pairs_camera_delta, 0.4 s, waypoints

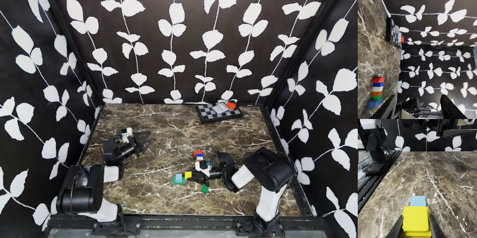R 51 270 834, -98 13 13, -2 -75 66, 31. L -144 90 835, 78 -47 41, 1 -66 -75, 60. Camera 898, 1 -64 -77

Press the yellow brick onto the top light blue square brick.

R: position x=-1 y=-3 z=-3 rotation rx=+0.8 ry=-0.2 rz=+0.0 grip=-31 | L: position x=+0 y=+0 z=+0 rotation rx=+0.2 ry=+0.5 rz=+0.4 grip=-1
